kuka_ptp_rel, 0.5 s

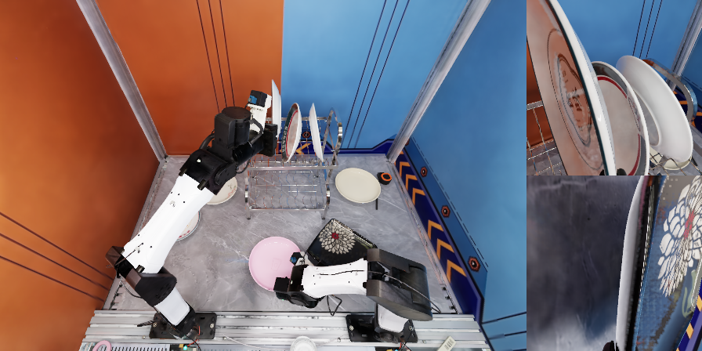R joints 74 101 50 -68 45 37, 162 -168 64, 60 -53 -61, 47 -39 80, 7. L joints -36 96 116 -35 -3 -8, 397 24 476, 82 -52 -24, -51 -85 12, 5. Camera -114 35 889, 64 3 -77, 1 -100 -2

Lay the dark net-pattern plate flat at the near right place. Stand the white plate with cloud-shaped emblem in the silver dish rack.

R: PTP_REL {A1 0.06, A2 0.19, A3 0.19, A4 -0.14, A5 0.05, A6 0.01}
R: GRIP(0.0)
L: PTP_REL {A1 1.61, A2 -0.88, A3 -7.11, A4 5.11, A5 1.78, A6 -0.42}
L: GRIP(0.0)
